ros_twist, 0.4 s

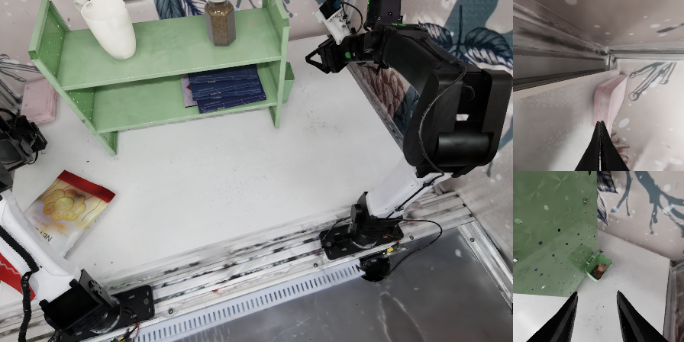R 427 -324 224, 71 43 -55, 51 -86 -1, 50. L 585 493 31, 87 11 -49, 48 7 87, 3. Camera -126 7 714, 47 -15 -87, -29 -96 0

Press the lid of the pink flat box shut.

right_twist: {linear: {x: 0.000, y: 0.000, z: 0.000}, angular: {x: 0.00, y: 0.00, z: 0.00}}
right_gripper: {position: 0.050}
left_twist: {linear: {x: 0.000, y: 0.001, z: 0.001}, angular: {x: 0.00, y: 0.01, z: -0.01}}
left_gripper: {position: 0.002}
